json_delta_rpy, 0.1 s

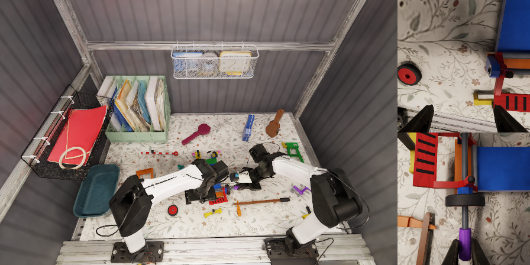R 243 -130 52, -8 53 -84, 99 16 0, 13. L 178 59 91, 2 9 -100, 15 -99 -9, 70. Camera -107 67 894, 63 -1 -78, -2 -100 0

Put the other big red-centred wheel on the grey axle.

{"right": {"grip": 0.00}, "left": {"position": {"x": -1.4, "y": 13.3, "z": -1.8}, "rotation": {"roll": -1.0, "pitch": 3.7, "yaw": 0.5}}}
